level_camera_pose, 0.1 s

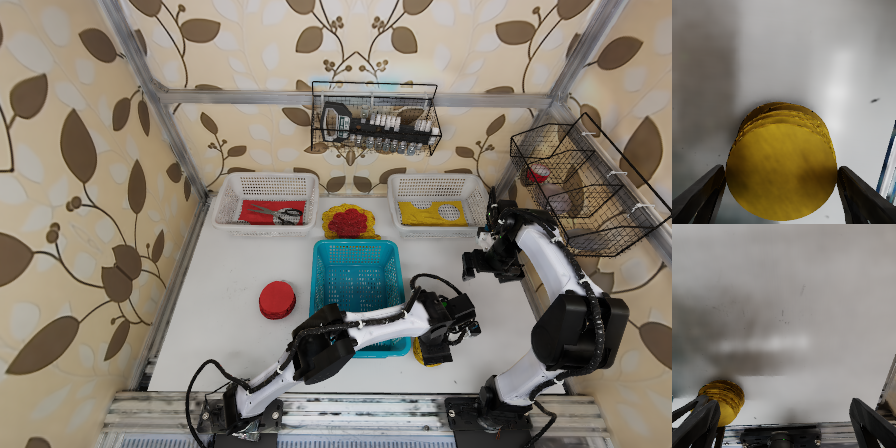R 403 749 403, 0 100 -1, 100 0 -6, 93. L 260 847 259, 26 96 1, 7 -1 -100, 81. Camera 900, 0 79 62, 100 0 0
R601687351500600499600500494093 L565712315526596501507499400081

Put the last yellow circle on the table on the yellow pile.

L566710315528596502508500400078
